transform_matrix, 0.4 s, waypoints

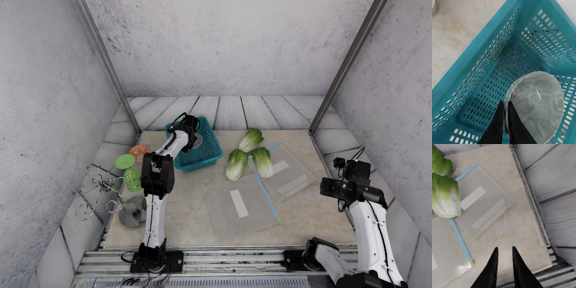R 231 -384 195, 55 -15 -82, -26 -97 0, 24. L 537 235 106, 46 21 -86, 77 -57 28, 6. Camera -134 73 878, 66 -1 -75, -1 -100 0
right matrix: 0.795 -0.257 0.549 0.231 -0.213 -0.966 -0.145 -0.384 0.568 -0.002 -0.823 0.195; gripper: 0.024
left matrix: 0.433 0.772 0.465 0.537 0.794 -0.571 0.210 0.235 0.427 0.278 -0.860 0.106; gripper: 0.006

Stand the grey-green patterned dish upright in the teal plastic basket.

right matrix: 0.794 -0.257 0.550 0.231 -0.212 -0.966 -0.145 -0.383 0.569 -0.002 -0.822 0.195
left matrix: 0.432 0.768 0.473 0.540 0.794 -0.573 0.205 0.234 0.429 0.287 -0.857 0.072; gripper: 0.000
